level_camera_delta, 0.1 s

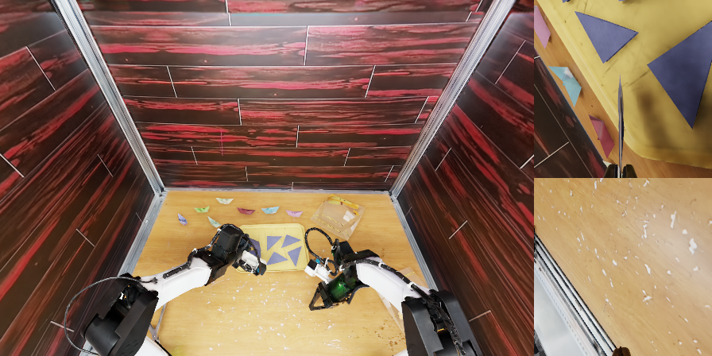R 136 807 232, -68 68 -27, 62 73 28, 0. L -82 795 437, 33 68 65, -50 71 -49, 2. Camera 888, -1 71 70, 100 1 0

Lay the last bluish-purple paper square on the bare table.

R500500500500500500500 L507499466501477501499
